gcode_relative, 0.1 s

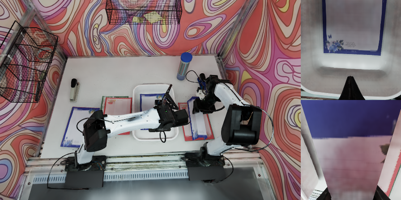R 241 -297 81, -7 20 -98, -1 -98 -20, 49. L 156 -59 124, 30 10 -95, 4 -100 -9, 0. Camera -128 -10 900, 49 -3 -87, -3 -100 1

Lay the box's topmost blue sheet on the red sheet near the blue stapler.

T1 G91 G1 X0.6 Y0.3 Z-6.2 A0.0 B-0.2 C0.0 S44.5
T2 G91 G1 X0.0 Y-0.6 Z0.3
